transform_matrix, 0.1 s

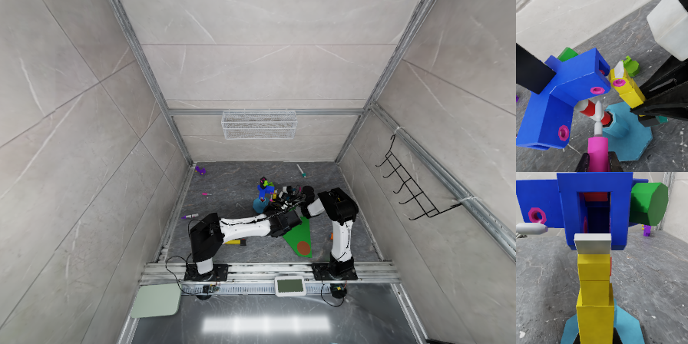R 352 -40 112, 13 99 -5, 99 -13 -1, 17. L 276 -8 188, 89 11 -45, -15 -85 -50, 13. Camera -122 65 910, 65 -1 -76, -1 -100 0
right matrix: 0.014 0.991 0.133 0.352 0.049 -0.133 0.990 -0.040 0.999 -0.007 -0.050 0.112; gripper: 0.017
left matrix: 0.437 -0.145 0.888 0.276 -0.511 -0.853 0.111 -0.008 0.741 -0.502 -0.446 0.188; gripper: 0.013

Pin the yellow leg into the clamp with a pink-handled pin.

right matrix: 0.011 0.990 0.142 0.355 0.048 -0.142 0.989 -0.036 0.999 -0.004 -0.049 0.115; gripper: 0.000
left matrix: 0.436 -0.146 0.888 0.276 -0.512 -0.851 0.111 -0.008 0.740 -0.504 -0.447 0.188; gripper: 0.000
